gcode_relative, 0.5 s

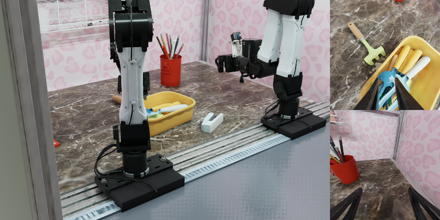R 348 -360 129, 95 -29 -13, -28 -96 4, 97. L 287 107 92, 36 -46 -81, -63 -76 15, 32. Camera -725 739 562, 74 -54 -40, -59 -81 1

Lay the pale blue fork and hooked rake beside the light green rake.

T2 G91 G1 X-20.3 Y-3.1 Z0.7 A7.3 B-4.4 C-18.5 S31.4
